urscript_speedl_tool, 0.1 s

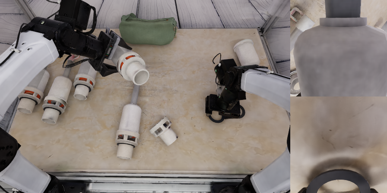R 270 674 274, 0 100 -7, 98 -2 -19, 63. L -80 470 387, 68 70 24, 48 -67 57, 72. Camera 695, -1 88 47, 100 1 0

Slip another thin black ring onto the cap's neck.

speedl(in_tool([0.003, -0.176, -0.216, 0.38, 0.71, -0.28]), a=5) # right
rq_move(114) # right
speedl(in_tool([0.000, 0.000, 0.000, 0.00, 0.00, 0.00]), a=5) # left
rq_move(94) # left
